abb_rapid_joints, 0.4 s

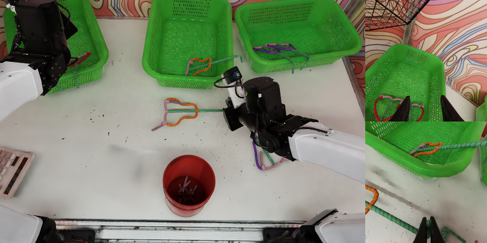R joints 28 86 38 7 6 -5, 355 -140 80, 72 25 -65, 44 -89 14, 5. L joints -8 94 65 9 -30 -32, 495 324 234, 87 40 -30, 49 -80 35, 38. Camera -16 15 690, 45 -3 -89, -1 -100 3
T_ROB_R: MoveAbsJ [27.9,85.7,37.9,6.5,6.2,-5.4], vmax, fine, tool0;
T_ROB_R: g_MoveTo 4.8;
T_ROB_L: MoveAbsJ [-8.0,94.5,65.1,9.0,-30.2,-31.9], vmax, fine, tool0;
T_ROB_L: g_MoveTo 37.5;

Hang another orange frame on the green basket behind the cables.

T_ROB_R: MoveAbsJ [31.3,79.6,44.5,-9.4,3.8,5.8], vmax, fine, tool0;
T_ROB_R: g_MoveTo 3.0;
T_ROB_L: MoveAbsJ [-11.4,93.0,62.8,13.9,-32.7,-33.2], vmax, fine, tool0;
T_ROB_L: g_MoveTo 38.0;
